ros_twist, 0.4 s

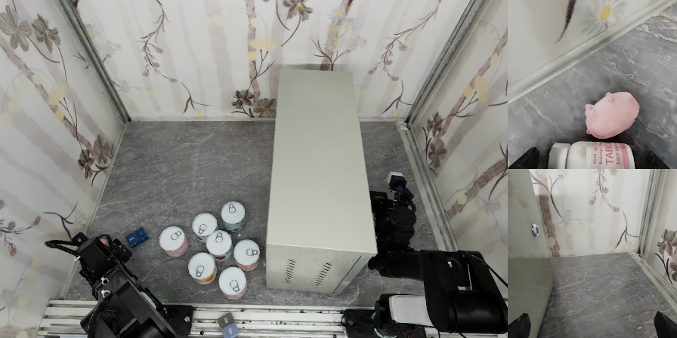R 355 -327 164, 99 -12 -8, -12 -99 -3, 94. L 163 496 26, 44 55 -71, 78 -62 0, 78. Camera -118 14 926, 56 3 -83, 3 -100 -2

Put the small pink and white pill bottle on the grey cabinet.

right_twist: {linear: {x: 0.000, y: 0.000, z: 0.000}, angular: {x: 0.00, y: 0.00, z: 0.00}}
right_gripper: {position: 0.094}
left_twist: {linear: {x: 0.002, y: 0.002, z: -0.015}, angular: {x: -0.01, y: 0.00, z: 0.00}}
left_gripper: {position: 0.077}
